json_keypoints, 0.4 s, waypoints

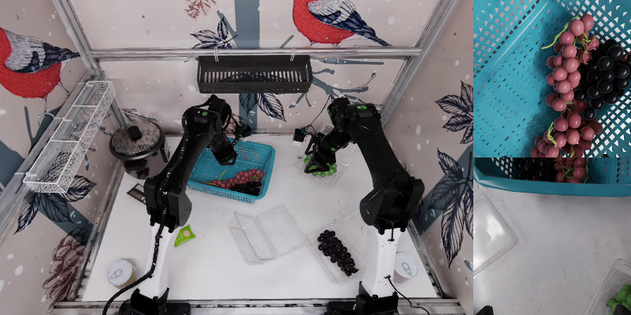R 419 -179 209, 6 47 -88, 98 -20 -4, 75. L 462 92 184, 20 -28 -94, -89 -45 -6, 52. Camera -118 61 885, 64 0 -77, -1 -100 -1
{"right": {"points": [411.5, -234.7, 315.1, 372.3, -169.2, 211.0, 465.5, -188.1, 207.5]}, "left": {"points": [437.7, 126.3, 296.5, 429.9, 75.8, 182.1, 494.1, 108.6, 186.0]}}

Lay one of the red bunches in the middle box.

{"right": {"points": [411.6, -233.8, 306.7, 367.2, -168.9, 204.5, 459.9, -186.8, 196.8]}, "left": {"points": [440.8, 130.4, 298.2, 434.6, 77.5, 184.7, 498.6, 112.0, 188.5]}}
